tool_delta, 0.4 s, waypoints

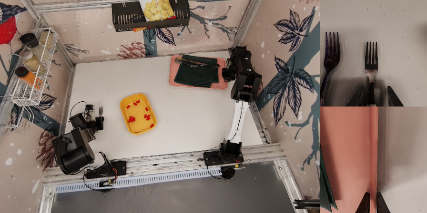R 411 928 687, 0 100 7, 99 0 -10, 8. L -375 930 424, 8 67 74, 99 -12 0, 30. Camera 945, -2 88 48, 100 2 0

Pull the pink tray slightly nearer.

R494498497499501500492 L524505475500499499501
